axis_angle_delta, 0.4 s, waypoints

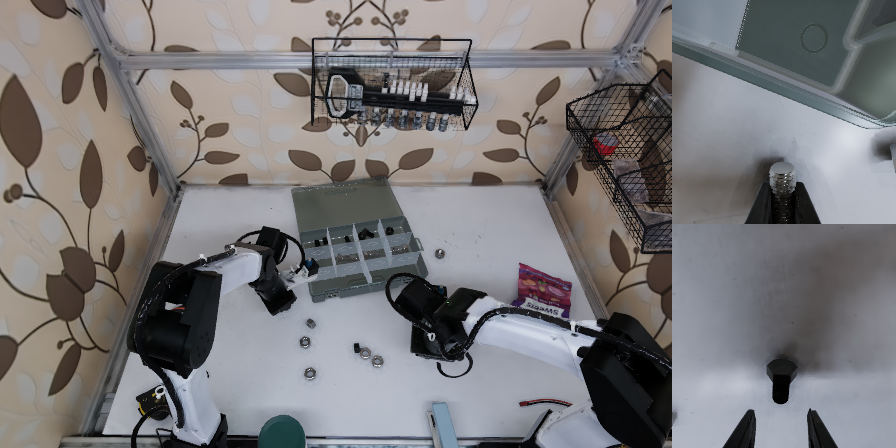R 210 -135 49, 19 -4 -98, -16 -99 1, 32. L 333 196 19, 11 -18 -98, -83 -55 0, 15. Camera -132 54 889, 63 2 -77, 1 -100 -1

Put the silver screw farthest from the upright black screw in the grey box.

right position: 0.1 0.1 -3.3; rotation: -0.11 0.09 -0.99 2.6; gripper: 3.4
left position: 0.9 -0.7 3.7; rotation: 0.58 0.50 -0.64 3.6; gripper: 0.0
